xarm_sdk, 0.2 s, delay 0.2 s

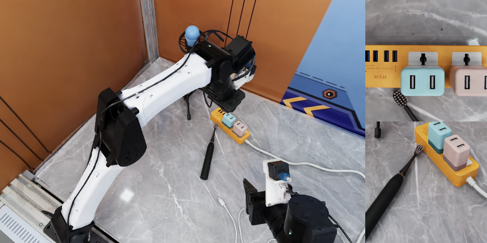R 320 -38 171, 69 58 -44, 64 -77 0, 54. L 512 127 166, 38 -14 -91, -33 -95 1, 39. Camera 42 7 709, 51 30 -80, 51 -86 0
right.set_servo_cartesian([319.9, -37.7, 171.0, -179.9, -64.1, 39.7])
right.set_gripper_position(489)
left.set_servo_cartesian([512.1, 126.7, 166.4, 179.6, -23.9, -18.9])
left.set_gripper_position(356)

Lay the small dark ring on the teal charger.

right.set_servo_cartesian([320.0, -37.6, 171.3, -179.9, -64.2, 39.7])
right.set_gripper_position(499)
left.set_servo_cartesian([534.9, 121.0, 137.1, 179.8, -24.7, -18.9])
left.set_gripper_position(263)
